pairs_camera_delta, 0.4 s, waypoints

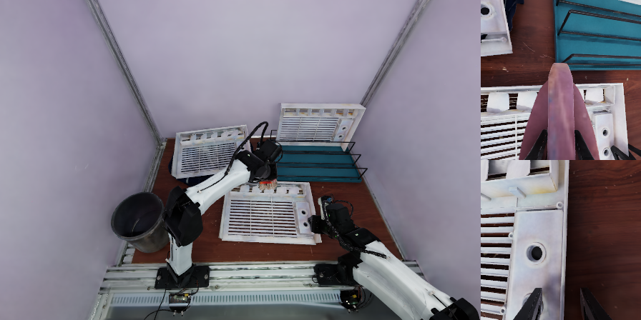R 322 263 834, -15 5 99, 98 13 15, 35. L 110 55 804, 30 15 94, 95 -11 -29, 19. Camera 861, -1 -63 -78

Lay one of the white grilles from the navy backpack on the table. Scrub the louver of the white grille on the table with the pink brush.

R: position x=-1 y=-49 z=-31 rotation rx=+2.3 ry=+0.1 rz=-6.6 grip=+1 | L: position x=-82 y=+6 z=+11 rotation rx=-0.4 ry=-17.9 rz=-7.4 grip=-19
